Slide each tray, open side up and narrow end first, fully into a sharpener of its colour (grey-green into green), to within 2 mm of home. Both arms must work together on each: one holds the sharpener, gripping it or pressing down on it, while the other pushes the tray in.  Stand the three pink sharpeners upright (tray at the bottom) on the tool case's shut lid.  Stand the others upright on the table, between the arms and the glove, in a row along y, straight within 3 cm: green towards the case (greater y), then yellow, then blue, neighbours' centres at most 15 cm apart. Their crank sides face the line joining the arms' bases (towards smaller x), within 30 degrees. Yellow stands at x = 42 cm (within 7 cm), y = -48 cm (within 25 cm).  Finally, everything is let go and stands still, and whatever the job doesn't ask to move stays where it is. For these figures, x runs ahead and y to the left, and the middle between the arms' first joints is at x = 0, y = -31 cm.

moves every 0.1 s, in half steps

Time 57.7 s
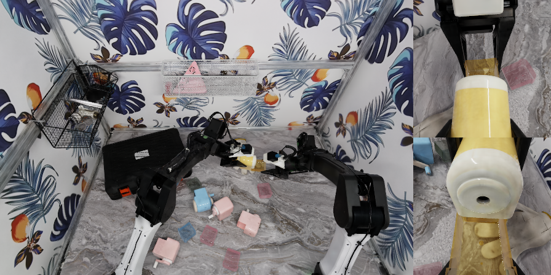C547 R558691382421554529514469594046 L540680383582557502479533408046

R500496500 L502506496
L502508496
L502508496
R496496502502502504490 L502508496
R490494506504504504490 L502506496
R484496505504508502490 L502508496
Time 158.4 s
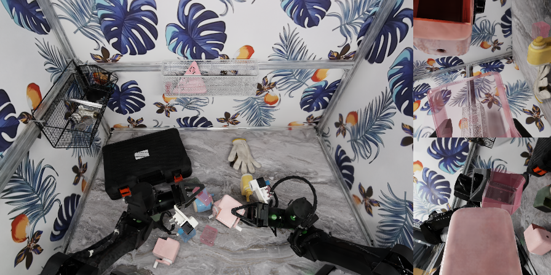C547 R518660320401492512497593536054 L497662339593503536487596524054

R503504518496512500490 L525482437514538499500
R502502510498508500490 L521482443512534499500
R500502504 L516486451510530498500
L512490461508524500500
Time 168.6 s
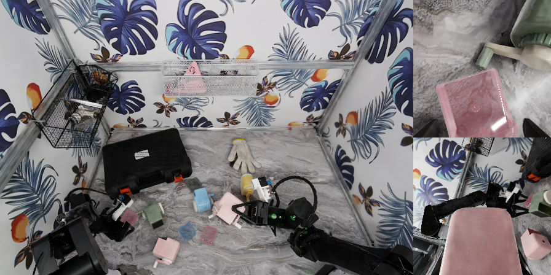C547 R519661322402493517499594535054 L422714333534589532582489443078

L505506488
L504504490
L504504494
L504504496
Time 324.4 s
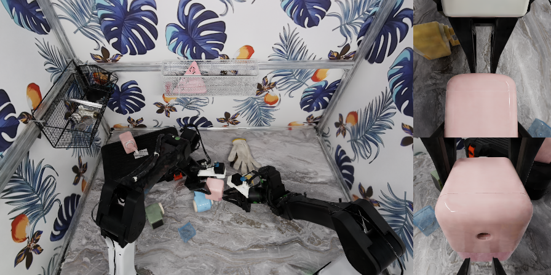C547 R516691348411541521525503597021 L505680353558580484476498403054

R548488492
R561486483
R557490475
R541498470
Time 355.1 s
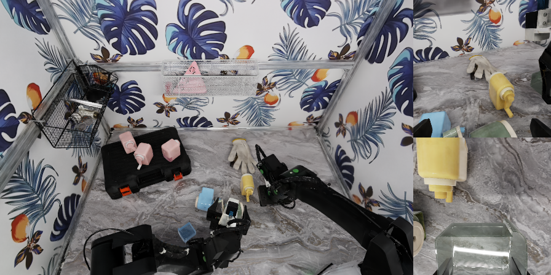C547 R557691344502596526600497505054 L521678336530515594595508468092

R518554505504556498490 L506540498476558531495
R520556503504556498490 L506544496476560531495
R520556501504556496490 L504542494477560529495
R520556501504556496490 L502542490477560529500
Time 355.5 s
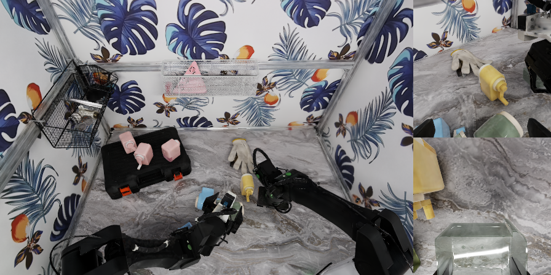C547 R559699344509596525597497478053 L520679339550527583583513446086

R520558501504554496490 L503544486477562529500
R522562501504554496490 L503544482477562529500
R520564499504542496490 L501546480475562527500
R516564499504528496490 L503542480475562525500
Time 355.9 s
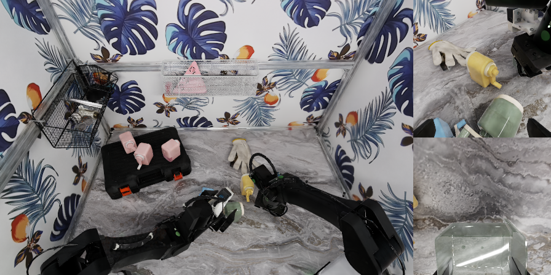C547 R560708345515597522590496456053 L517682340563541565566515426086

R514554499504516496490 L505532482475564523500
R512546501504508496490 L507524482477564519500
R510534502504504494490 L505526480477564517500
R510528498504502494490 L503536476477564519500
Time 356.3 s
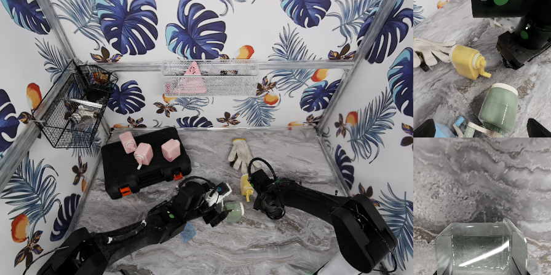C547 R560714345515596522588498452053 L516683342573552544544513411086

R512520497502502494490 L501552476473564521500
R514516495500502494490 L497556474473562521500
R514514493500502492490 L497546474477548515500
R514512491498502492508 L497540472479542511500
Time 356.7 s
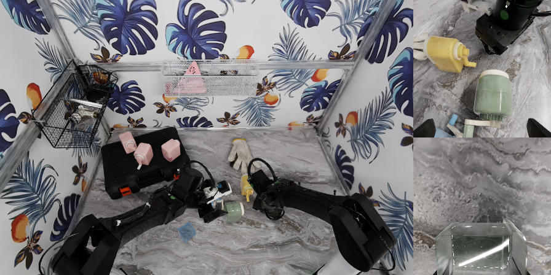C547 R560715346514596523588499452054 L515687342576561524523509403086

R516512491498502492500 L497536474480536509500
R517510489498500492500 L497536484482534507500
R514510491498500492500 L493536488482530507500
R510502492500500494514 L495530486484524505500
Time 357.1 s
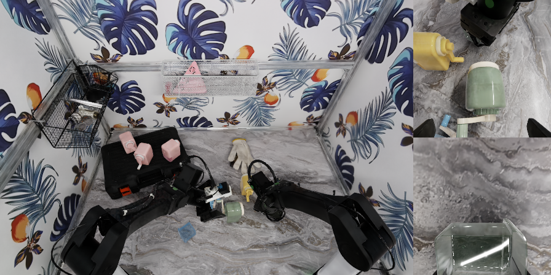C547 R562716345517596523587496451056 L514691341575565509507505400086

R504494498500500498508 L497522484486516503500
R502492498500500500521 L499516484486510499500
R500490498500500500516 L501514488488508499500
R500490498500500500510 L502512492488506497500
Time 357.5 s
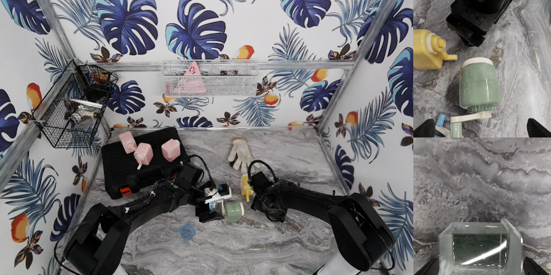C547 R562716345518596523587495451079 L514692340574567505503504400086

R500490498 L502512494488504499500
R498490500 L500510496490502500500
R498490500 L500506498494502500500
R498490500
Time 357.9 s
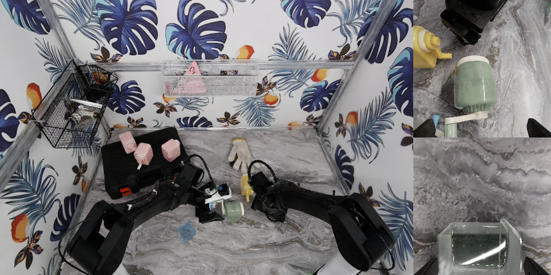C547 R562716345518596523587495451079 L514693339575566501501499400086

R498490502
R496490502
R496490504
R496490506
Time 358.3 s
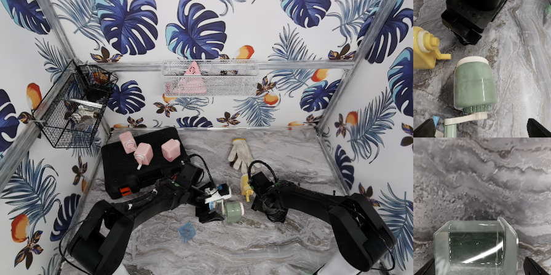C547 R562716344518596522587495451079 L514693339575566500501499400086

R496492506
R496496504
R496498502
hold
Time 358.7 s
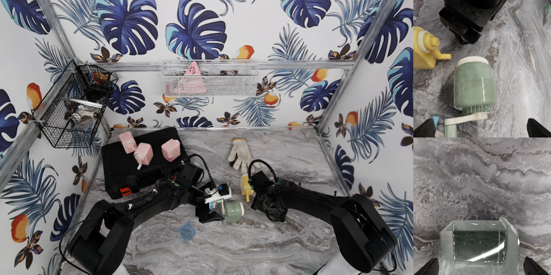C547 R562715345518596523587496451079 L514693339575566500501499400086

hold
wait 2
R496472494 L512514507500488500500
R492442490 L521528511500476500500
R493434488 L525534511500472500500
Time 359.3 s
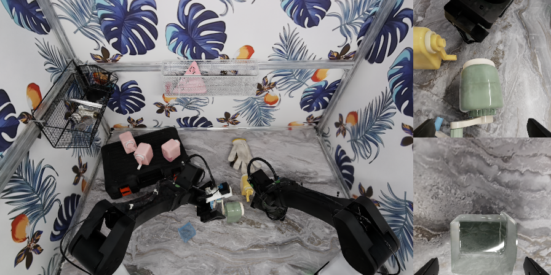C547 R560709345517595524587497452079 L516694340575566504506499400086

R501442484502492500500 L538552508498478502500
R511460479502484498500 L549560514500484500500
R515472475502478498500 L551560516502488500500
R517490479506466498500 L535540514502490500500
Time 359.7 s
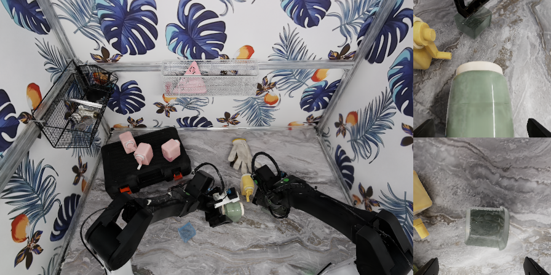C547 R560700344513594530589502455079 L522703340574567506510497401086

R521508481508458498500 L519512513504492498500
R521522487512450501500 L509492512506494496500
R516520499516446505500 L508492508506494496500
R510514506520444507500 L506494506504496496500
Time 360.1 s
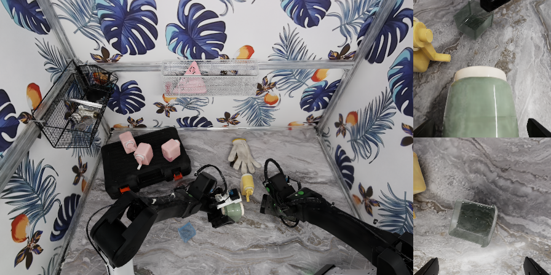C547 R564701340507593537596503473079 L524705341574567507511498401086

R504510510524442507500 L504494506504496498500
R500510510524440509500 L502498502
R498510510524438509500 L500500500
R495508512526438509500
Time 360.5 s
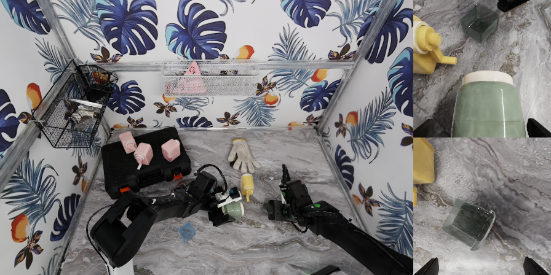C547 R569702339492588547600509500079 L524704342574566510514500401086

R494508510526436509500 L498500496
R494508508528434509500 L498502496
R492506508528434509500 L498502494
R490504506529432511500 L498500496
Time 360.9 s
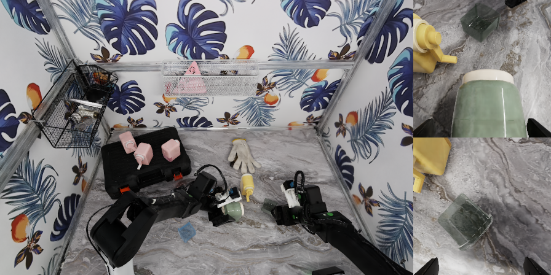C547 R572704340477583551596511525079 L524705342574567510514499401086

R488500503529432511500
R488500501531432512500
R484500499531430512500
R484504495531430514500
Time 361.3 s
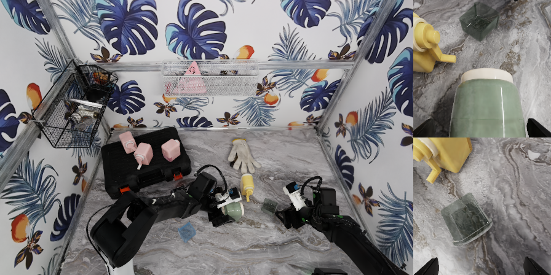C547 R575704340461576552587510549079 L524705342574567510514499401086

R486506493529430513500
R486504489531430514500
R486498491533432514500
R482488495529446513500
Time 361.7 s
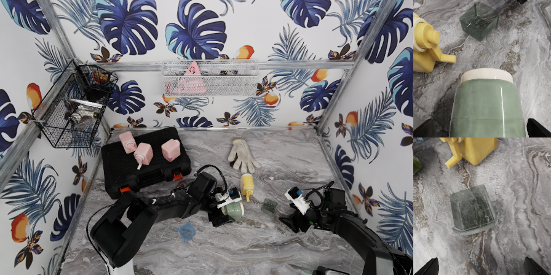C547 R577707339446570546570508571079 L524705342574567510514499401086

R486484495529448513500
R488488491529446515500
R490494490521456515500
R485494487515470515500
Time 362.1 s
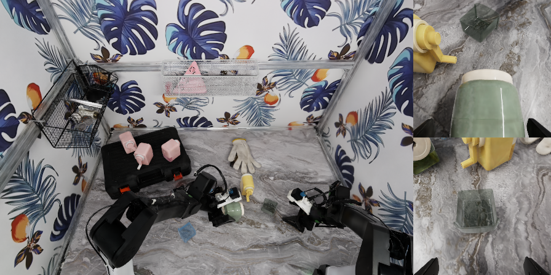C547 R578707340436565541555501584079 L524705342574567510514499401086

R479490485511480513500
R482490491507488512500
R486492493503492512500
R486492495503494514500
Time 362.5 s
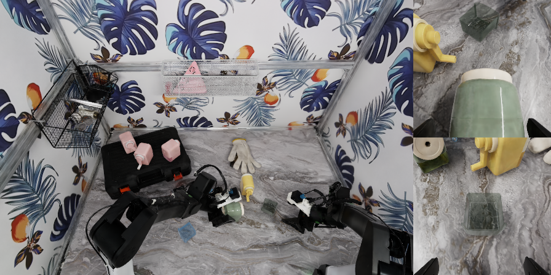C547 R577706339433562539549498587079 L524705342574567510514499401086

R490494496501496512500
R492496498500498510500
R496498498
hold
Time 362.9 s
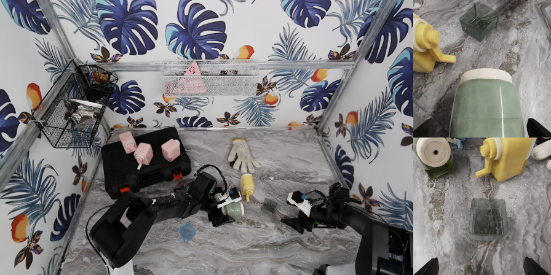C547 R575705339429559539548500588079 L524705342574567510514499401086

hold
hold
hold
R491518514500504498500 L500500500500500500460
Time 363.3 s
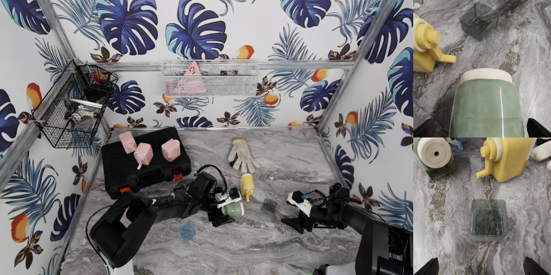C547 R575705339429558539548501588079 L524705342574567510514499401076

R483532525500506498500 L500500500500500500460
R483536527500508498500 L500500500500500500460
R481538523498508498500 L500500500500500500460
R485532523500508496500 L500500500500500498460
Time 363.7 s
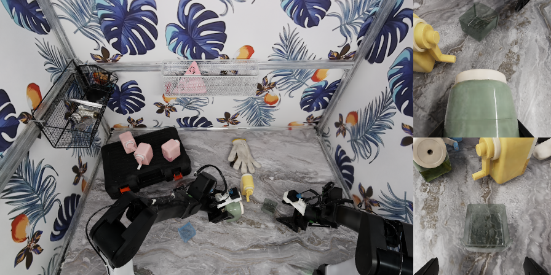C547 R572709342428557539549502587079 L524705342574567510514499401056

R485532519500506494500 L500500500500500500460
R487530515500506494500
R489526514500506494500
R491524512500506494500
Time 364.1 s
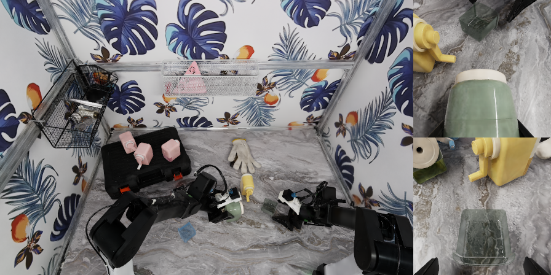C547 R569712344428557540550502587080 L524705342574567510514499401056

R492524510500504494500
R492524508500504494500
R492524506498504494500
R496520504498504494500
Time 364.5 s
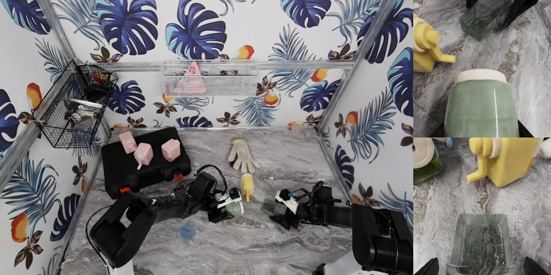C547 R567714345428558540550502587080 L524705342574567510514499401056

R500516502500504494500
R502514500500504494500
R502514498500504494500
R500514496498504496500
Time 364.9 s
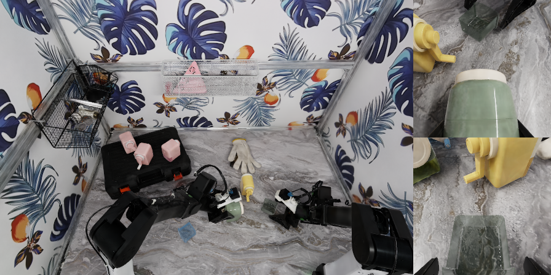C547 R567714346429558541550501587080 L524705342574567510514499401056

R500514496498504496500
R500510496
R502506500
hold
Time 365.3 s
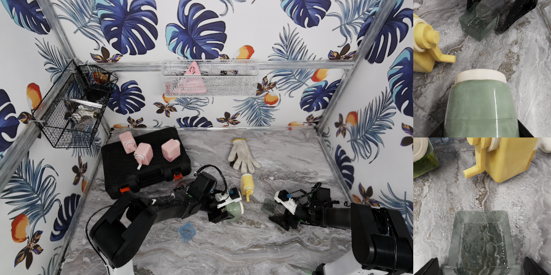C547 R568716346430559541551501586080 L524705342574567510514499401056

hold
hold
hold
hold
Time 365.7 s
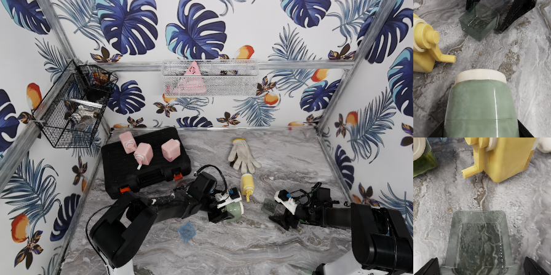C547 R568716346431559541552500586080 L524705342574567510514499401056

R498500498498500500460 L500476500
R498500498498500500460 L500456500
R498500498498500500460 L502450502
R500500498500500500460 L508442506
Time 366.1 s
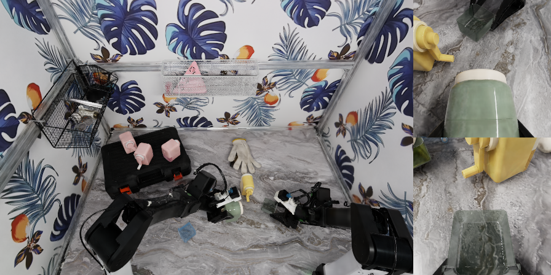C547 R568716346431559541552501586054 L523701341573568509514498401056

R500500498500500500460 L508444508
R500500498500500500460 L506452506
L506458506
L506462508
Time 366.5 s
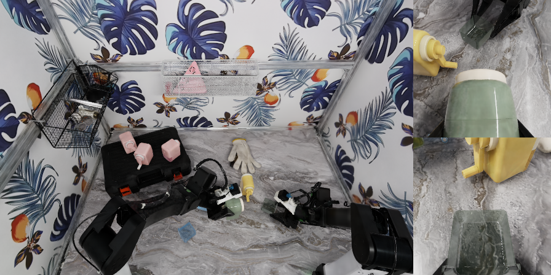C547 R568716346431559541552501586054 L523696341573568509514498401056

L508462508
L508462508
L508460508504500496490
L508460508504500494490
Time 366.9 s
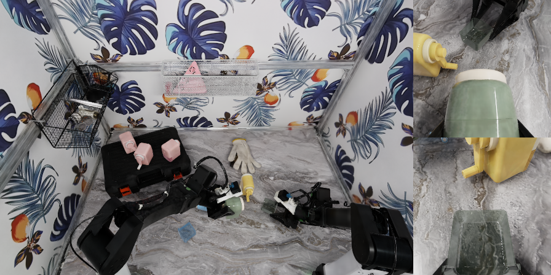C547 R568716346431559541552500586054 L523694341572568508514497401056

L508466510504500494490
L510472510504500494490
L510474508504500494490
L512474509504500494490
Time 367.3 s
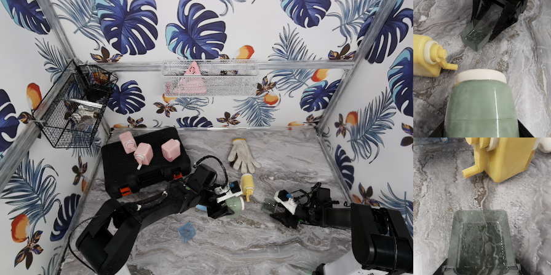C547 R568716346431559541552500586054 L523693341572568508514497401056

L512474509504500494490
L512474511504500494490
L510478508504500494490
L506486506
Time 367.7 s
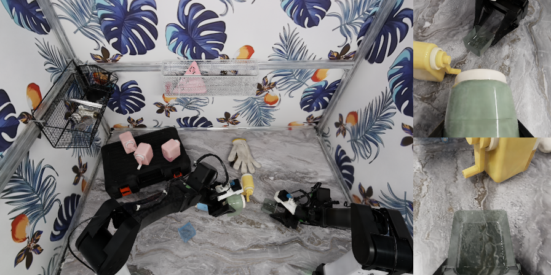C547 R567716346431559541552500586054 L524691342573567509514498401056

L504492502
L502496502
L502496502
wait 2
R500474500 L501486516502514498490
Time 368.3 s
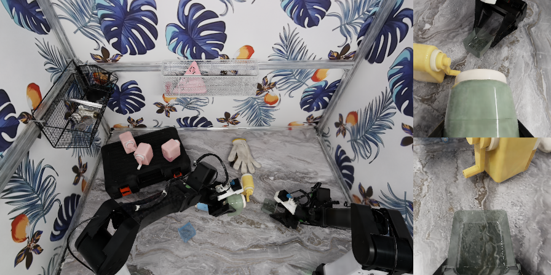C547 R567716345431559541552501586054 L524690342574567509513498401056

R500446500 L499472530502530496490
R490420504500494500490 L496468540500540496490
R481404513504490498490 L486492535496544500490
R479426511502490500490 L482526505490540508490
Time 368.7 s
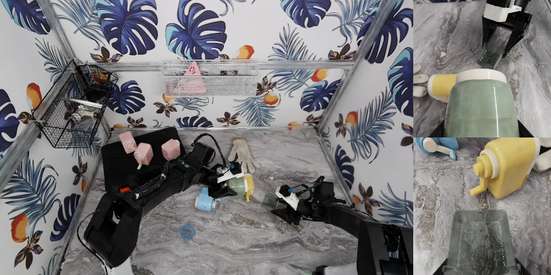C547 R566706345430559540550501586054 L526678351579561504501505400056

R462442498498482500490 L480534491486542509490
R452456494496478498490 L483528489484540507490
R446452499500476498490 L484520497486538505490
R466460508504484498490 L480526491486528505490
